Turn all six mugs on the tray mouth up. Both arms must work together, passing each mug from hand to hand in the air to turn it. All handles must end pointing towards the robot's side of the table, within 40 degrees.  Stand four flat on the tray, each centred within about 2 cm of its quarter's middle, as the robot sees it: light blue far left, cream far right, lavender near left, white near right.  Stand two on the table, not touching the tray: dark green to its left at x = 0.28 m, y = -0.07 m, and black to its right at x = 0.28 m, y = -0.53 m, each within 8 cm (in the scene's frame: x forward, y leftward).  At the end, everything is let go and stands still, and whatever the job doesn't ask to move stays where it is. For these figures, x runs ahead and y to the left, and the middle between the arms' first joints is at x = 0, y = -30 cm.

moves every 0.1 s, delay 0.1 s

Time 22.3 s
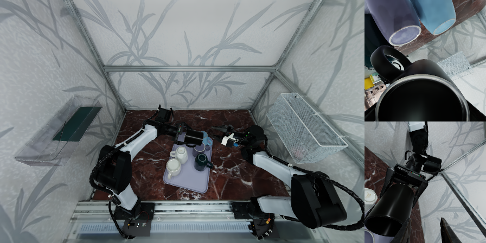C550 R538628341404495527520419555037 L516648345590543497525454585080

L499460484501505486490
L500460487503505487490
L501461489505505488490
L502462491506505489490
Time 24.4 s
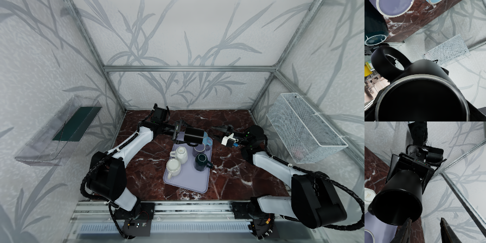C550 R538628341404495527520419555037 L515637341595530493521451584080

L500503501
L500503500
hold
hold
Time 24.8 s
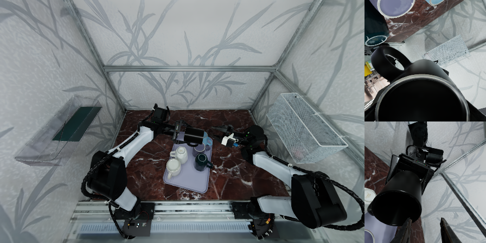C550 R538628341404495527520419555037 L515637341595530493521451585080

hold
R494504503500501499500
R488507505
R477509509
R471509512
R471506513
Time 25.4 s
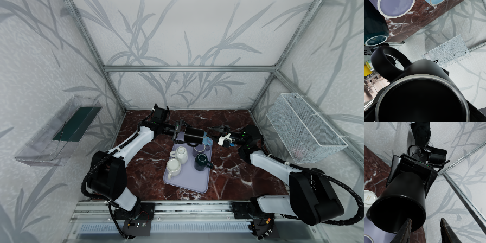C550 R533630342403496526518419556037 L515637341595530493521451585080

R474502513502504500500
R482500512502504500500
R488499510502504500500
R495500507501503500463
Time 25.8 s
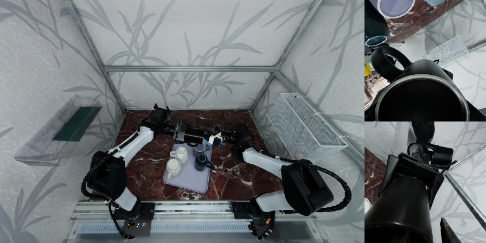C550 R524631344403496526518419556037 L515637341595530493521451585080

R498500505501502500463
R500501504501502500486
R500501503499502501494
R500501503499501501494
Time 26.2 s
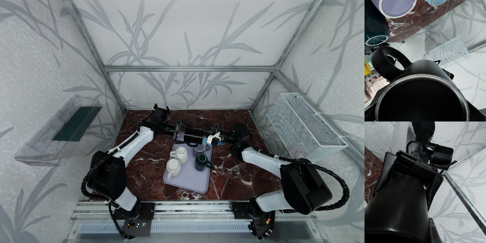C550 R523631345404496527518418554007 L515638341595530493521453586080

R500501503498501501494
R501501503 L500500501502500500514
R502500502 L499500500502500500514
R505500501 L494500502502500500513
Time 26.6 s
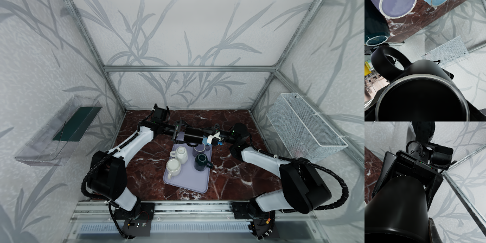C550 R523631345404496527518417553007 L515638341595530493521453586081

R509494498 L489501501
R516489493506500502495 L480502503497500501500
R522488490507499502495 L473502504496499501500
R527488489505501500495 L472503503499500501500
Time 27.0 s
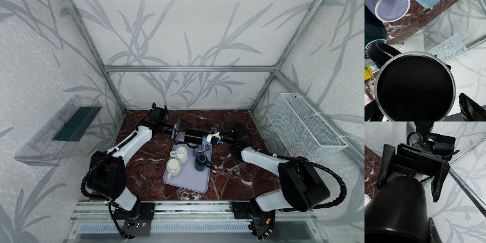C550 R525636347405500530519423561007 L512636343595529495521446582093

R527482487505503500495 L474508499501500501500
R526481487502506498495 L479511495506501501500
R525487489498509495495 L481511494511501501500
R526496494494512492495 L483511491515501501500
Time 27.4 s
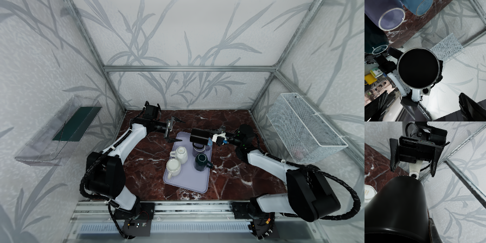C550 R532636347407503536522425563007 L505635346596529498520439577093

R528503498490514490495 L484508489519501501500
R529508499488515488495 L487505490523501500460
R529507500488514487495 L488505491525500500460
R528501499490513486495 L490506492526500500462
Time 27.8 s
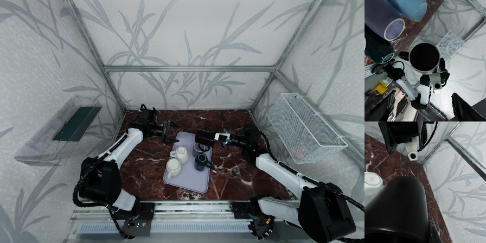C550 R542640347416521550526435572007 L500638343596529503521423561064

R528497499491512486495 L491507493527499500482
R527497497491510485495 L492506494527499500491
R526499495490509484495 L493507494528498500500
R525501494490508484495 L494506495528498500500
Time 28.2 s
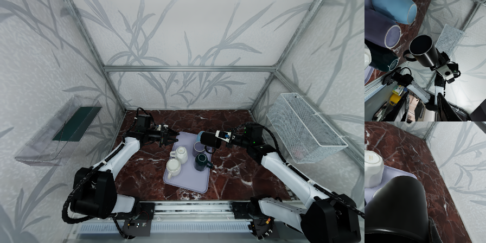C550 R550645348430543556529445579007 L498640339597525509520410538037

R525502493489507484495 L494506495528497500500
R525504493488506484495 L495505496529497500500
R524507494487505484495 L495505496529496500500
R522510495486505484495 L496504497530496500500
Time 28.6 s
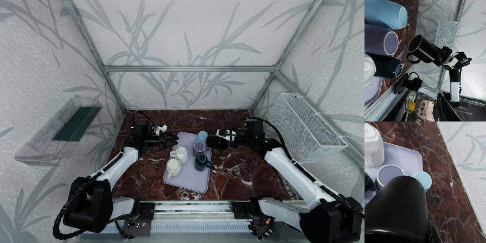C550 R559650347446564554530454584007 L497642335597520514518402511037

R522512494486504484495 L496503497530496500500
R521511494485504484495 L497502497530497500500
R519510494485503485495 L498501496530497500500
R518510495485503485495 L498500496530497500500
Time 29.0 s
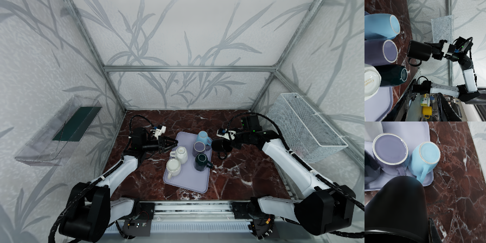C550 R567657346465583543530466589007 L496644332597514518517403483037

R518511494484503485495 L498500496530496500500
R516513493483503485495 L498498497530496500500
R514513492482503486495 L498498497529496500500
R513514491482503486495 L499497498525496500500
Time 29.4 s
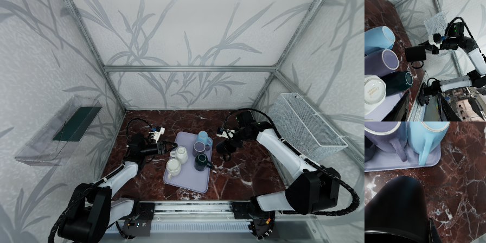C550 R573663346483594529531478592007 L496645329597507521516411457037

R512514489481504486495 L499497498521496500500
R510514489483503488495 L500499500513496500500
R508514488485502490495 L500500502507497500500
R505513488490500495495 L500502503502497500500
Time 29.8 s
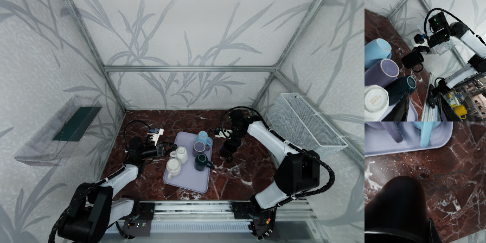C550 R577670347500599513534488593007 L495643328597502522516422439037

R503512488494499498495 L500504503500497500500
R500506489496498501495 L500506503498497500500
R498504489497498502495 L500506503497497500500
R497501490497497502495 L500507502497497500500
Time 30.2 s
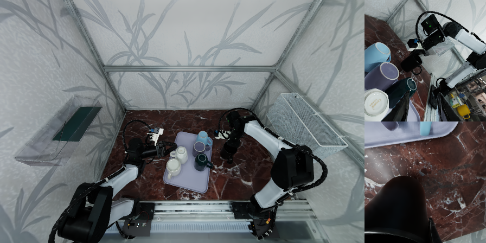C550 R579673346505600508536490593007 L495643328597501523516425436037

R497500491497497503495 L500506502497498500500
R497500490497497503495 L500504502497498500500
R497500490497497503495 L500502502
R497504490497497503495
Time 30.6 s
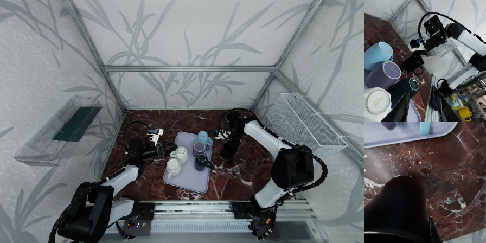C550 R579674346505600508536491593007 L495644329597502525517424438037

R497507492498497503495
R497510495499498502495
R497512499
R497510502501498502495
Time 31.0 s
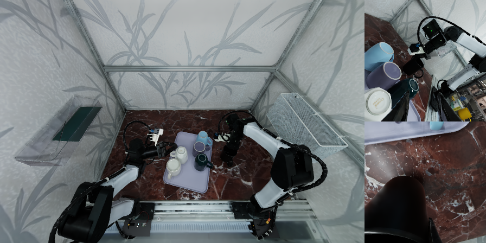C550 R579677343505600504536494593007 L495644329597502526518423438037

R497510502501498502495
R497507502
R497506501
R497504501500498502523
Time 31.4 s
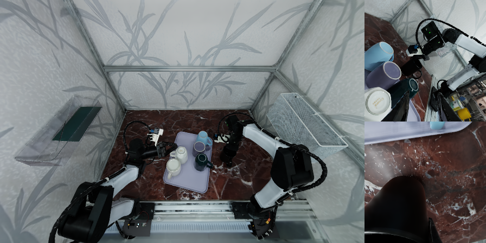C550 R579680343505600506535493593007 L495644329597502526518423439037

R498502500500498502523
R498498500499499502517
R498493499
R499485499
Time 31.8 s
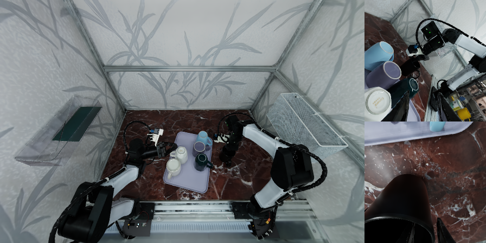C550 R578680344504600506535493593028 L495644329597502526518423439037

R499478500
R499471500
R499467498
R495468493500501502500
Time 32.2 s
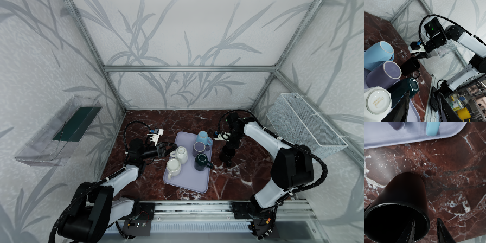C550 R578674345503600506535493593028 L495644329597502526518423439037

R490470488501503503500
R481476481502506505540
R474479479503509506540
R469483478504513508540
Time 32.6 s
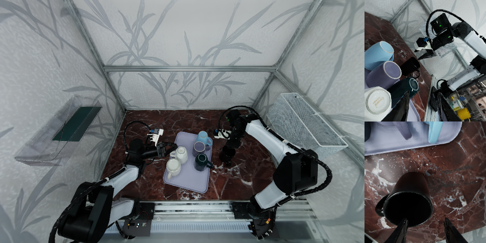C550 R574666342502600509537491592057 L495644329597502526518423439037

R467490475504515509527
R467496475503516509518
R469498479504516509500
R475498488504514508500
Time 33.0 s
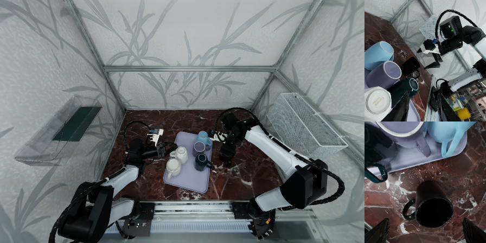C550 R564663334497599513547490588093 L495644329597502526518423439037

R480499492504513508500
R482499495504512507500
R483500494504510507500
R485499496504508506500
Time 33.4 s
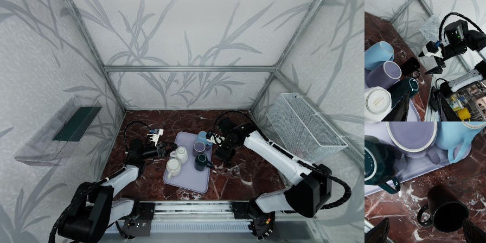C550 R558663330493598516556491582093 L495644329597502526518423439037

R489499498503506505500
R491498500503506504500
R491499499503505504500
R490499498503505504500
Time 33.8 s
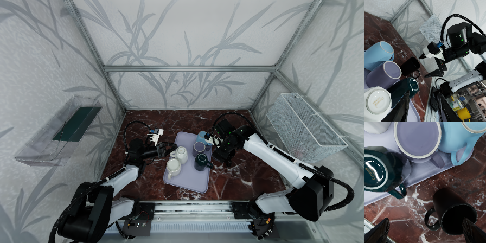C550 R554663328491598518561491579093 L495644329597502526518423439037

R490499498504504504500
R492498500504504504500
R495499501503503503500
R497498503503503502500
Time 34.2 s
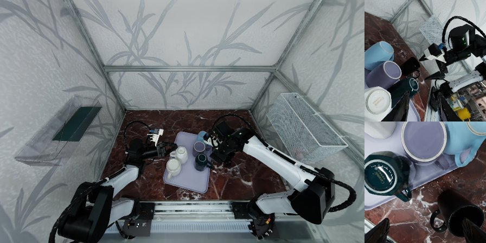C550 R552663326489598519563492577093 L495644329597502526518423439037

R498499504503502501500
R498499503
R499499503
R499499503
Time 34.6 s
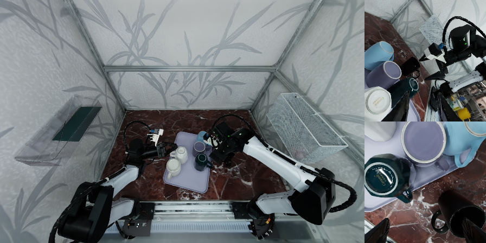C550 R551663326488597520564492576093 L495644329597502526518423439037

R499498503
R500499502
hold
hold
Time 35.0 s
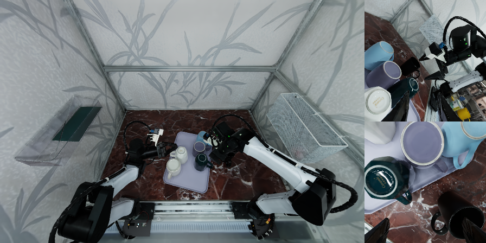C550 R551663327487597522565492576093 L495644329597502526518423439037

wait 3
R494498497498500501500
R488496494496500502500
R477496491494501502500
R470496490492502502500
R464503490491502501500
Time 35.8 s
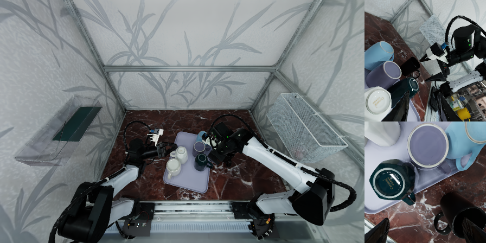C550 R547662326487597521564493576093 L495644329597502526518423439037

R464509489490503500500
R469516491491504499500
R473519494492505499500
R482523498494505499500
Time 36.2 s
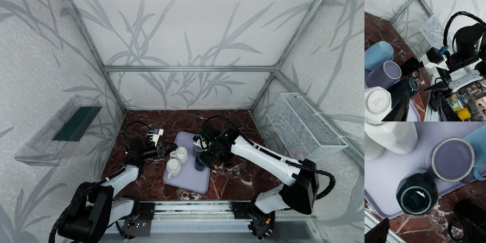C550 R537665322487598514565497576093 L495644329597502526518423439037

R486525503496504501500
R489528506498502502500
R491535505
R492537505
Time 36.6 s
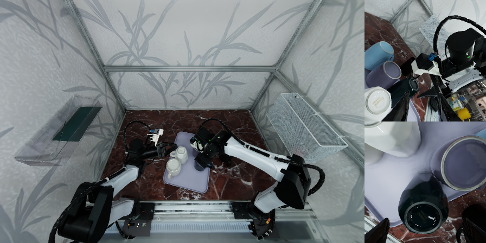C550 R533671322488599512567499574093 L495644329597502526518423439037

R491534505
R492526505
R493519504
R494513503
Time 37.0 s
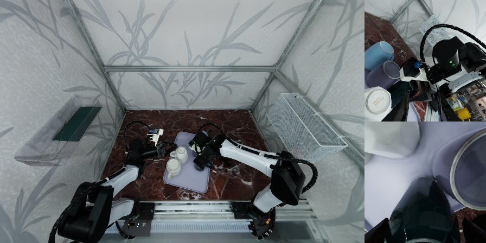C550 R532680323488599512567499574093 L495644329597502526518423439037

R496510501
R498508500497500500460
R499507499497500499460
R500506498497500499460
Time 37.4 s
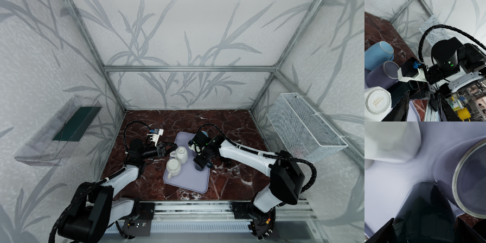C550 R531680324486598513567499574077 L495644329597502526518423439037

R500504499497501498460
R500498499497501498460
R500492499497501498490
R500482499497500499490
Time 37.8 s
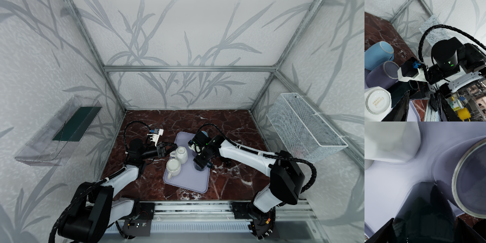C550 R531680324487598513567500574077 L495644329597502526518423439037

R498472500
R494465501498502504490
R493462499497503509490
R491462496493506515490
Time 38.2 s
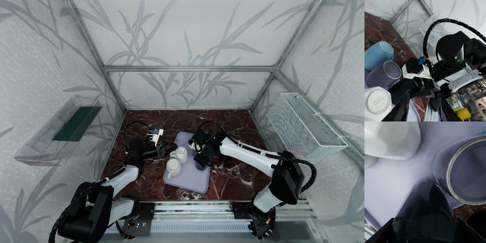C550 R531675324488599510568500574077 L495644329597502526518423439037

R490460493491508520490
R487456495490509525490
R483454495489510527490
R479453495489509529490
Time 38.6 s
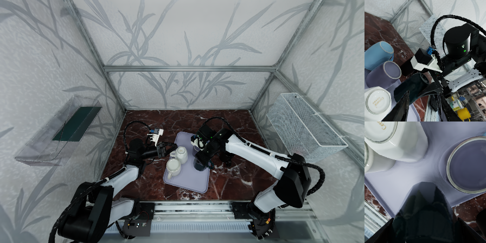C550 R531668322475597504572516567077 L495644329597502526518423439037

R476453495488508530490
R475452496488508531490
R473450498488508532490
R471449500489508533490
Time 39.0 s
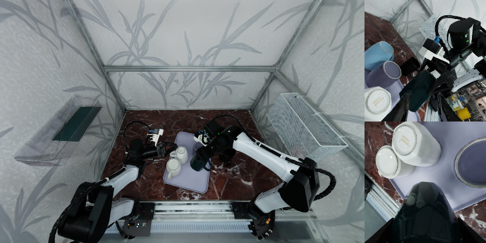C550 R528660320456589496574539555077 L495644329597502526518423439037

R469449501489507534490
R469450501489507534490
R469452501488507534490
R470454502487507534490 L494497501504499499500
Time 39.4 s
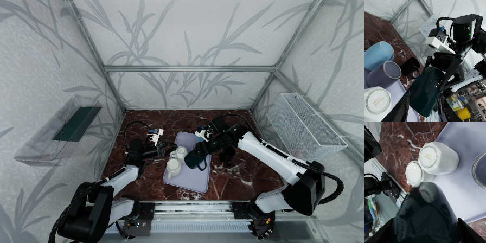C550 R522652320436576493568561541077 L495644329597502526518423439037

R470453504488506535490 L488493502507498499500
R470452507488506535490 L479488503511497498500
R470450508489506536490 L472483503515496497500
R472449510490505535490 L471481502517497497500
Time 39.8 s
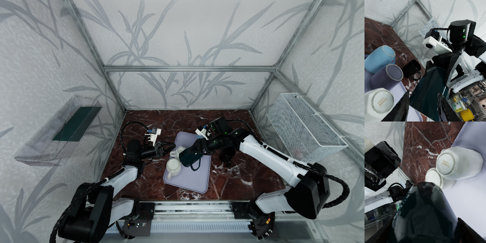C550 R516648321420559492556580522077 L492643330596499529519426435037

R475449510492503533490 L475481500515498498500
R479449510495501529490 L481485499512499499500
R482449510496500529490 L484489498509499500500
R485452509496499527490 L486493499507499500500
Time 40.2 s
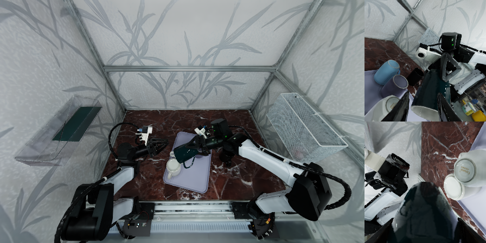C550 R510644324409541494541591504077 L484637331594492532521437425037

R487456508496498525490 L487495500505499500500
R490459506500497521490 L491498501
R491462506501496520490 L494501501
R492468507500496519490 L496502501
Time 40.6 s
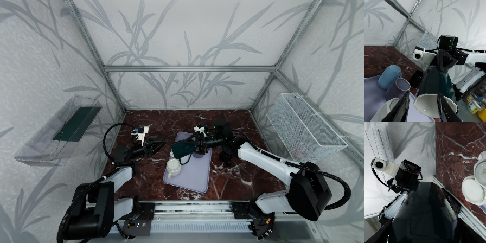C550 R508639326404526495526596493077 L481634330594490532521444420037

R492471508498497519490 L497503502
R494473507501497516490 L497504502497500499500
R496471506502497516490 L497504503497499499500
R496469506502497516490 L497504502497499499500
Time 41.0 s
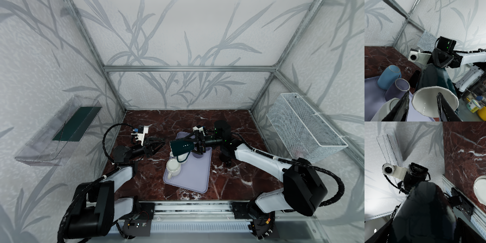C550 R506638327401516495516597483077 L481634330594490532521444420037

R497472505504497514490 L498502501
R498475504506497511490
R500477502508497509490
R501478502509497508490
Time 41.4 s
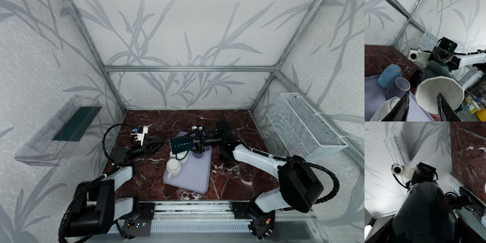C550 R505635328401509494510597478077 L480635330594490532521442421037

R501480502509497507490
R501482502509497507490
R500484502508498506490
R499486502507499505490
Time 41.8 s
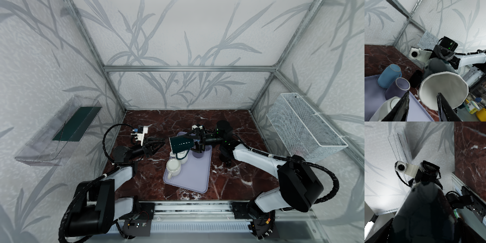C550 R505634328400506493508598480077 L480635330594490532521442421037

R499488501506499504490
R499490502505500503490
R499493502503500502490
R499496503
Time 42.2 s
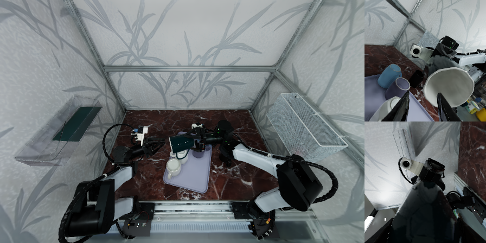C550 R505631328400503491504599485077 L480635330594490532521442421037

R500497503
R500499502
hold
hold
